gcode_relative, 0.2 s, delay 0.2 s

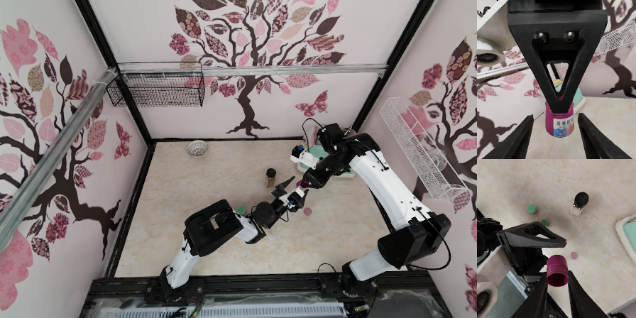R 286 -168 253, 13 36 -92, 75 -65 -15, 29. L 296 -151 219, 64 -73 26, -63 -68 -37, 61. Camera -125 74 890, 64 -1 -77, -2 -100 -1

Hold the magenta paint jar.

T1 G91 G1 X0.0 Y0.0 Z0.0 A0.0 B0.0 C0.0 S19.0
T2 G91 G1 X0.0 Y0.3 Z-0.3 A0.0 B0.0 C0.0 S62.0
